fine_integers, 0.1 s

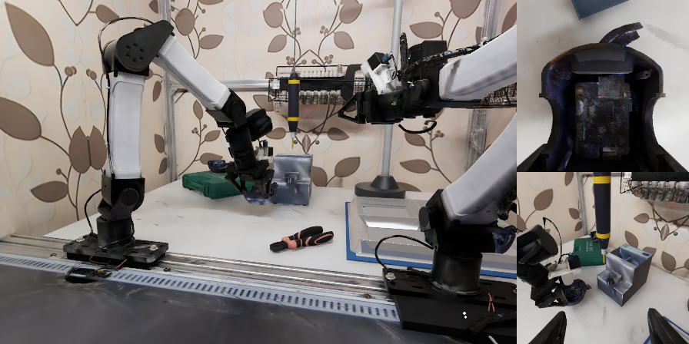R 273 -153 289, 68 72 -14, 72 -69 -2, 66. L 313 98 74, 39 -13 -91, -35 -94 -1, 76. Camera -508 -114 287, 96 23 -18, 24 -97 0
27253,-15263,28881,-18829,-7873,-16223,6632,31292,9819,7360,29615,-5407,6350,7598

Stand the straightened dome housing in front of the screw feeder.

27245,-15261,28902,-18819,-7878,-16228,6610,31612,6468,6640,28883,-7210,6159,6165
